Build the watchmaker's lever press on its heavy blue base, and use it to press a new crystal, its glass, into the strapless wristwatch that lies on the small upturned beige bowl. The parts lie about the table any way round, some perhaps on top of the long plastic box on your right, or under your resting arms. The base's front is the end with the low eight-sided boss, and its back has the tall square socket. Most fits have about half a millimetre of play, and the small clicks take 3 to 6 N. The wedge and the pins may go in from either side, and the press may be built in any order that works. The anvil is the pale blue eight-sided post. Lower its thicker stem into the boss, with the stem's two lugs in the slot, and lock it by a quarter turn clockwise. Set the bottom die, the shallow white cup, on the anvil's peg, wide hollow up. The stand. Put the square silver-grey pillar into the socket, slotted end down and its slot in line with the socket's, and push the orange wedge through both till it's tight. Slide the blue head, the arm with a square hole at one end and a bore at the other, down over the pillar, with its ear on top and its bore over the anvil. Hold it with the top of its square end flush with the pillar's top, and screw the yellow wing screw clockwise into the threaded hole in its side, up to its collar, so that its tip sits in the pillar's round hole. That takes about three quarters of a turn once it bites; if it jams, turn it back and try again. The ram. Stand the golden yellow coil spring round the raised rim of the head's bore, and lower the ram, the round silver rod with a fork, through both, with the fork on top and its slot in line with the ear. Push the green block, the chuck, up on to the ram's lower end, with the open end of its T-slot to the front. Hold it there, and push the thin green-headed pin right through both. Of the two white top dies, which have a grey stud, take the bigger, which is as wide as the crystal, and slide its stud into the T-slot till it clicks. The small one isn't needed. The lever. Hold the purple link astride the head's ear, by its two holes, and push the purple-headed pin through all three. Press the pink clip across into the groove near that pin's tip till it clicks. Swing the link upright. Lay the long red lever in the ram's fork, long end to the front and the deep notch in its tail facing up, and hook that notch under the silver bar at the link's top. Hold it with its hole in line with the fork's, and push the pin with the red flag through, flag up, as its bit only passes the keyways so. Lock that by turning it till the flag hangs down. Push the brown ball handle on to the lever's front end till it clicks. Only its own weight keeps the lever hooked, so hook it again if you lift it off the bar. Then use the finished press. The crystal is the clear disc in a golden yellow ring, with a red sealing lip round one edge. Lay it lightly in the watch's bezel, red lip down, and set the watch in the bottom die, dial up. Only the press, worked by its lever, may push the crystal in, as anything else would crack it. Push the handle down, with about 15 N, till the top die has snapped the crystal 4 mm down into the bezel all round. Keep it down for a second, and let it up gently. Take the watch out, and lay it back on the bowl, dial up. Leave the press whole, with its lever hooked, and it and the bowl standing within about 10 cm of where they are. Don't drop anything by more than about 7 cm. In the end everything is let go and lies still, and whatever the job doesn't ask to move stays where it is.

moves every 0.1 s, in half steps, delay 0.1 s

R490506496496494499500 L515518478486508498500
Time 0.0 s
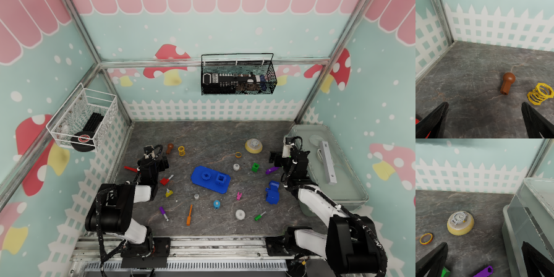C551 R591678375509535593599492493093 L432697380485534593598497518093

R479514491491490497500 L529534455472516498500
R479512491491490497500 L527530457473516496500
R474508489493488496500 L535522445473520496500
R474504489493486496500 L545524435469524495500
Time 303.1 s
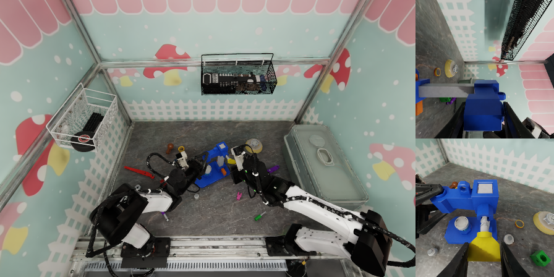C551 R527671352459549577589500546037 L501671363563497578498400497042

R501504499
hold
R501504499
R501504499
R503504500
R501504501
hold
R499504501
R499504501
R497504503
R499504504
R496504504
R494504506
R495504509
R493504510
R493504510
R495504509
R495502509
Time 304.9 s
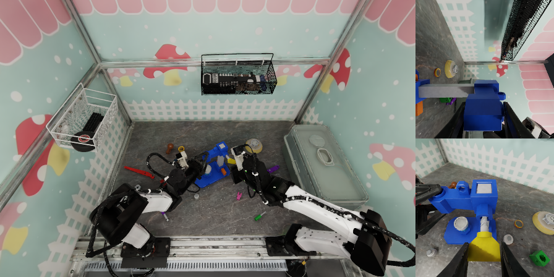C551 R527671352460549578589500546037 L501671363562497578498400497042

R495504509
R496502507
R497502506
R496502504
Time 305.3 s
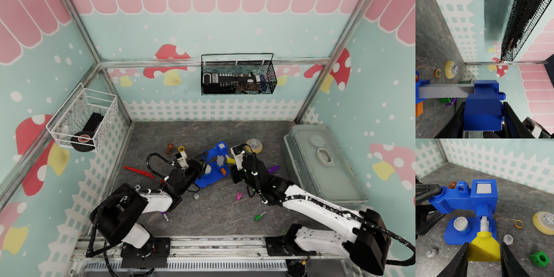C551 R526671352460549577589500546037 L500671363562497579498400497042

R497502503
R497504503 L504502498
R497502503 L504502498
R497502503
R497502503 L504502498
R497502503 L504502498
R497502503 L504502498
L504502498
L504502498
L504502498
R499504501 L504502498
R499504501 L504502498
R497506500 L504502498
R499506499 L504502498
R499508499 L504502498
R499508499 L504502498
R499510499 L504502498
R499510499 L504502498
R499510499 L504502498
R499510499 L504502498
R499510499 L504502498
R499510499 L504502498
R499510499 L504502498
R499510499
R499510499
R499510499
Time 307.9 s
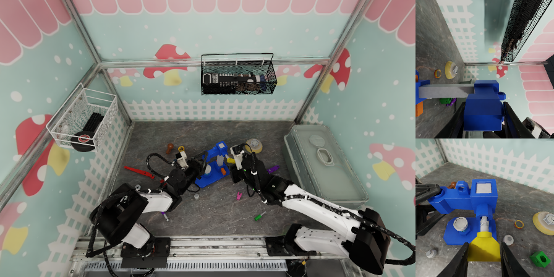C551 R526671353460549577589500546037 L500671363561497579498400497042

R499508499
R500508497
R500508497
R499508499
R499508499
R500508497
R500508497
R500510497
R500512497
R500512494497498497490
R501510493
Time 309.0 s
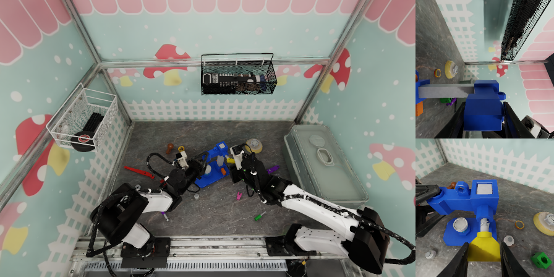C551 R526671353460549578589500546037 L501671363562496578499400496042

R503512489496498496490
R504512487496498496490
R505512489496500496490
R508514488494500494490
R508514488496500493490
R508514488496500493490
R507514487494498494490
R507516487494498494490
R507516487494498494490
R507516487494498494490
R507514487494500494490
R505514489494498494490
R505514489496500496490
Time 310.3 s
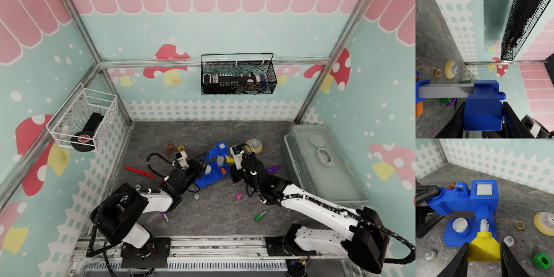C551 R526671353460549578589500546037 L501671363562496578499400496042

R507514493496500496490
R504514493496500496490
R503514497496500496490
R503512497496500496490
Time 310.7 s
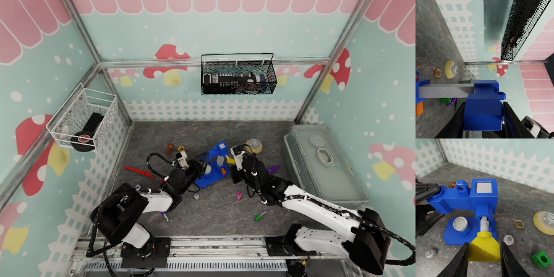C551 R526671353460549578589500546037 L501671363562496578499400496042

R503512497
R503512497
R503512497
R503512497
R503512497
R503512497
R501510499
R501508499
R501508499
R501508499
R501508499
R501508499
R501508499
R501508499
R501508499
R501508499
R499502501501500499490
R496498507504500501490
R495498509
R495500509507498501490
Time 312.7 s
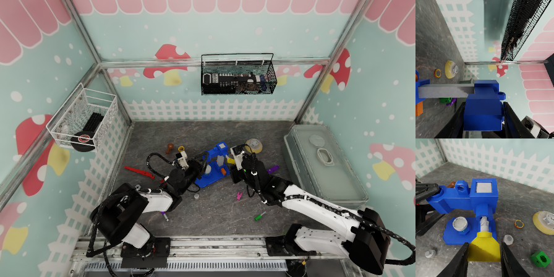C551 R526671353460549578589500546037 L501671363562496578499400497042

R495500509507498501490
R495500509506498503490
R492502509
R492502509
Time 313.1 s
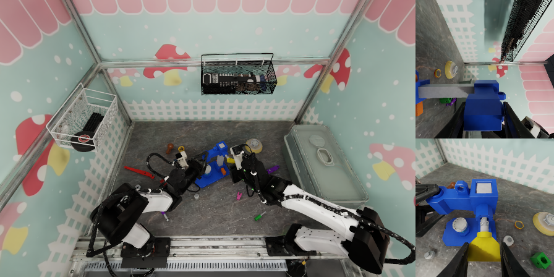C551 R526671353460548578589500546037 L500671363562497579498400497042

R490504510
R492502512
R492500512
R492496512
R493496510
R493496510
R493496510 L501500496
R493496510 L501500496
R493496510
R493496510
R493496510
R493496510 L501500496
R493496510
R493496510
R493496510
R495494509
R496490507504500504490 L501500496
R496486507504500504490 L501498496
R493484507506500506490 L501500496
R489484509506498506490
R486482506507498507490
R489482509507498507490
R490480510507500507490
R496486513506502506490
R496490513504502504490
R493492510
R492492509503498503490
R492490509
R492490509504498504490
